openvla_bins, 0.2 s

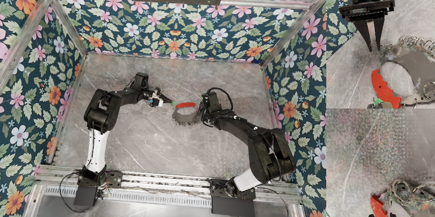R 208 1 916, -7 -16 99, -19 97 14, 12. L 32 -40 902, 96 27 10, -29 92 27, 3. Camera 884, 0 -41 -91

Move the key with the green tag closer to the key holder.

128 127 133 127 128 128 31 128 128 128 128 128 128 0
